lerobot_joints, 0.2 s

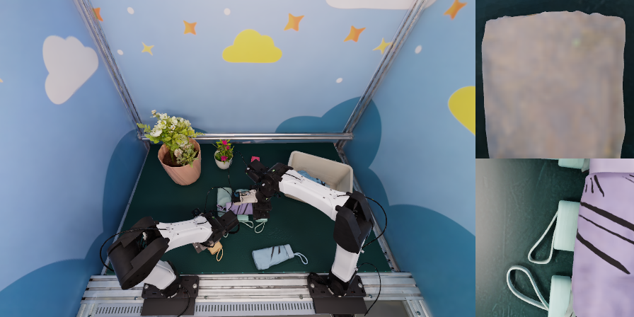R joints 44 107 91 -64 -10 -49, 259 -12 133, 0 24 -97, 100 6 1, 85. L joints -50 84 38 -43 -23 -87, 184 189 25, 31 25 -92, 61 -80 -1, 88. Camera -131 66 898, 65 -1 -76, -1 -100 1
{"right_j1.pos": 44.2, "right_j2.pos": 106.6, "right_j3.pos": 90.9, "right_j4.pos": -64.0, "right_j5.pos": -10.4, "right_j6.pos": -49.0, "right_grip.pos": 92, "left_j1.pos": -50.0, "left_j2.pos": 84.1, "left_j3.pos": 37.9, "left_j4.pos": -42.9, "left_j5.pos": -22.8, "left_j6.pos": -87.2, "left_grip.pos": 94}

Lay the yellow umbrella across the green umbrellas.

{"right_j1.pos": 46.9, "right_j2.pos": 90.3, "right_j3.pos": 74.0, "right_j4.pos": -64.5, "right_j5.pos": -11.2, "right_j6.pos": -52.7, "right_grip.pos": 100, "left_j1.pos": -49.5, "left_j2.pos": 84.6, "left_j3.pos": 37.9, "left_j4.pos": -41.5, "left_j5.pos": -23.2, "left_j6.pos": -86.2, "left_grip.pos": 95}
